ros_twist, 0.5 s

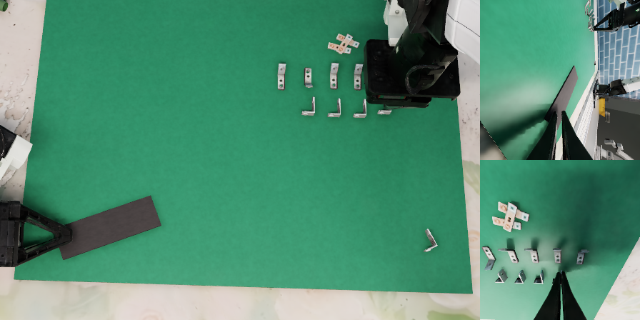R 360 -261 24, 1 1 -100, -5 -100 -1, 1. L 199 132 19, 9 -85 -52, -19 -53 83, 6. Camera 1 -3 854, 32 -8 -94, -4 -100 7

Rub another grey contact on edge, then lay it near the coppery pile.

right_twist: {linear: {x: 0.000, y: 0.001, z: 0.000}, angular: {x: 0.00, y: 0.00, z: 0.00}}
right_gripper: {position: 0.000}
left_twist: {linear: {x: 0.000, y: 0.000, z: 0.000}, angular: {x: -0.01, y: 0.00, z: 0.00}}
left_gripper: {position: 0.007}
